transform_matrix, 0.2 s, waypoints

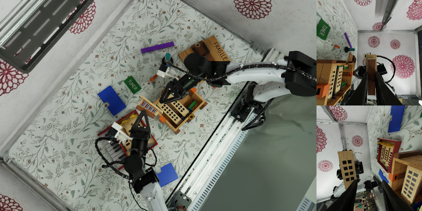R 301 -47 187, 28 91 -30, -11 -28 -95, 51. L 326 49 227, 49 -87 -3, 1 -2 100, 16. Camera 219 106 985, 11 -15 -98, -81 -59 0
right matrix: 0.953 -0.111 0.283 0.301 -0.303 -0.275 0.912 -0.047 -0.024 -0.955 -0.296 0.187; gripper: 0.051
left matrix: 0.874 0.011 0.487 0.326 0.487 -0.024 -0.873 0.049 0.002 1.000 -0.026 0.227; gripper: 0.016

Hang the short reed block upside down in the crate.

right matrix: 0.963 -0.007 0.269 0.306 -0.267 -0.119 0.956 -0.042 0.025 -0.993 -0.117 0.221; gripper: 0.052
left matrix: 0.870 0.002 0.493 0.321 0.493 -0.002 -0.870 0.051 -0.001 1.000 -0.003 0.231; gripper: 0.000
